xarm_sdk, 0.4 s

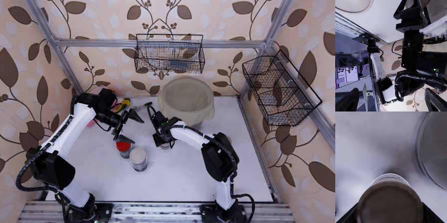R 340 -32 79, 31 11 -94, 38 -93 2, 77. L 260 83 285, -18 -83 -52, 93 -32 19, 92. Camera -131 -54 895, 64 1 -77, 1 -100 0
right.set_servo_cartesian([340.0, -32.4, 79.3, 178.7, -19.2, 22.6])
right.set_gripper_position(709)
left.set_servo_cartesian([260.2, 82.6, 284.9, 160.4, 56.3, 54.6])
left.set_gripper_position(843)

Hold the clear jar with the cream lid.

right.set_servo_cartesian([270.4, -33.5, 181.1, 181.8, -27.1, 19.4])
right.set_gripper_position(604)
left.set_servo_cartesian([260.0, 82.6, 285.1, 160.4, 56.3, 54.6])
left.set_gripper_position(850)
